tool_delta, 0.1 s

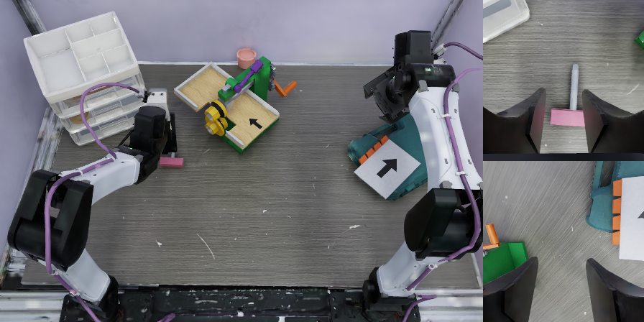R 320 743 569, 19 82 53, 56 35 -75, 50. L -203 891 575, -1 58 82, 100 0 1, 38. Camera 980, 0 87 49, 100 0 0

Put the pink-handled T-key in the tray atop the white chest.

R500500500 L462513504494491505501
